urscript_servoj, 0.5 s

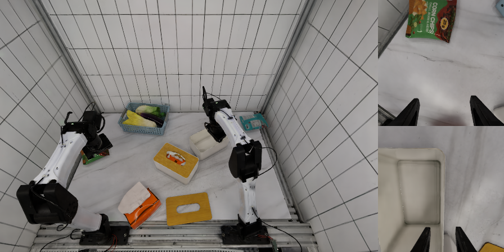R joints 16 124 123 -87 12 75, 414 -213 150, 10 -18 -98, -85 -52 1, 33. L joints 3 87 83 -71 -12 -36, 314 356 191, 25 22 -94, 64 -77 -1, 60. Camera -131 -63 885, 65 0 -76, 0 -100 0
servoj([0.2872, 2.1636, 2.1501, -1.5140, 0.2058, 1.3154]) # right
rq_move(164) # right
servoj([0.0529, 1.5150, 1.4435, -1.2452, -0.2022, -0.6212]) # left
rq_move(90) # left

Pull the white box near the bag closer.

servoj([0.2859, 2.1596, 2.1077, -1.4808, 0.2018, 1.3138]) # right
rq_move(163) # right
